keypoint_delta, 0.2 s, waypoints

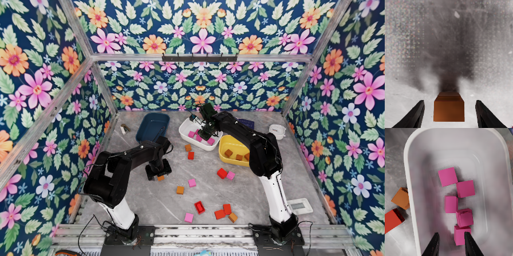R 62 777 626, -24 89 39, 61 -18 77, 32. L -160 846 411, 1 100 1, 92 -1 40, 68. Camera 875, 0 76 65, 100 0 0

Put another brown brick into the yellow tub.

R507467454513505495509508487 L500503501500501498500500498
